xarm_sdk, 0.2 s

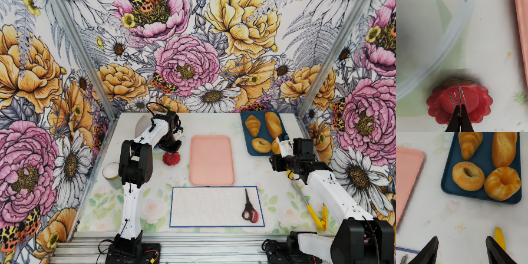R 339 -295 140, 66 11 -75, 17 -99 0, 59. L 442 189 42, 2 -5 -100, -43 -90 3, 2. Camera -131 53 886, 65 0 -76, 0 -100 -1
right.set_servo_cartesian([339.2, -294.9, 139.5, 180.0, -41.7, 9.6])
right.set_gripper_position(538)
left.set_servo_cartesian([442.2, 189.3, 42.1, 178.1, -2.2, -25.4])
left.set_gripper_position(20)

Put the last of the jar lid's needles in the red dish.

right.set_servo_cartesian([339.2, -294.9, 139.4, 180.0, -41.7, 9.6])
right.set_gripper_position(545)
left.set_servo_cartesian([436.2, 192.2, 35.2, 179.8, 0.1, -25.3])
left.set_gripper_position(5)
